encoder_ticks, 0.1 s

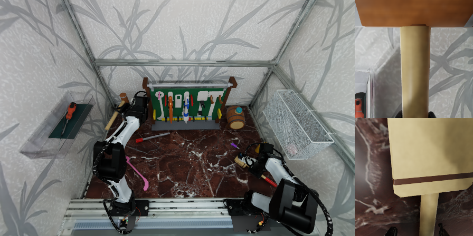R joints -23 69 32 -40 5 -69, 188 -398 29, 17 -16 -97, 70 -67 23, 38. L joints -8 101 83 -22 -68 47, 444 395 267, 41 88 -25, -4 -26 -97, 19. Camera -116 67 883, 64 -1 -77, -1 -100 1
1785,2833,2409,1595,2102,1262,38,1957,3198,2993,1792,1270,2581,19

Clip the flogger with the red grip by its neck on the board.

1780,2847,2402,1638,2100,1258,36,1957,3198,2993,1792,1270,2581,0
